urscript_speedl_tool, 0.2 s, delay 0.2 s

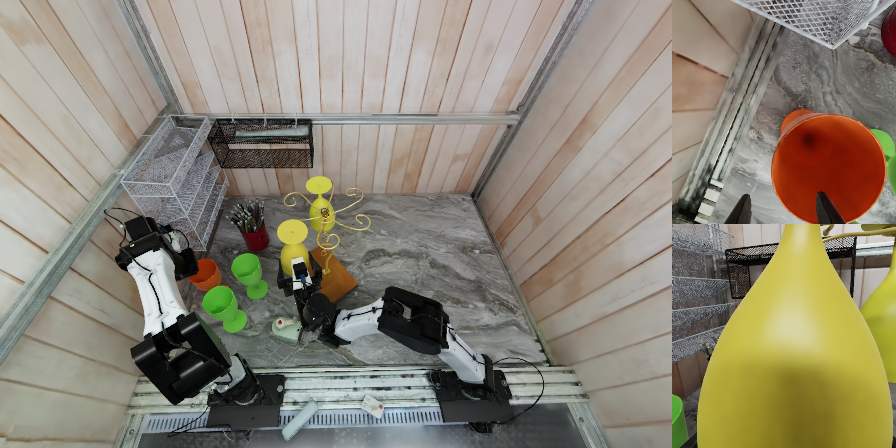R -119 682 420, -32 -15 94, 94 3 33, 79. L -422 680 382, -16 92 35, 91 0 42, 36. Camera 882, 0 78 63, 100 0 0

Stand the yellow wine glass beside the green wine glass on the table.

speedl(in_tool([0.003, -0.031, 0.030, -0.04, -0.05, 0.04]), a=5) # right
rq_move(63) # right
speedl(in_tool([0.000, 0.000, 0.000, 0.00, 0.00, 0.00]), a=5) # left
rq_move(153) # left
